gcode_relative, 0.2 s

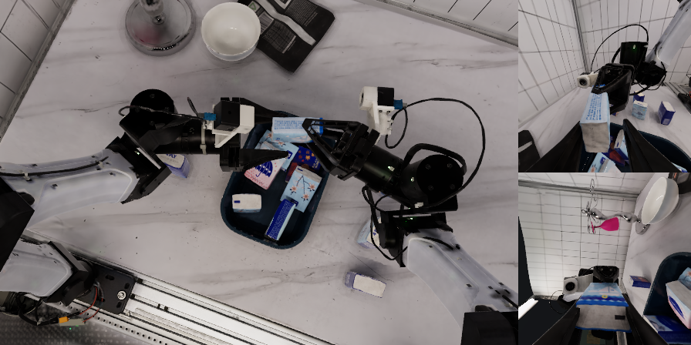R 348 -7 195, 18 98 3, 8 2 -100, 42. L 327 33 188, 34 -94 -2, -94 -34 -6, 52. Camera 145 0 751, 20 7 -98, 34 -94 0

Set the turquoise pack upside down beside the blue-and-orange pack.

T1 G91 G1 X0.0 Y0.0 Z0.0 A0.0 B0.0 C0.2 S36.8
T2 G91 G1 X-0.1 Y1.6 Z-0.3 A-0.3 B0.1 C-0.1 S12.6
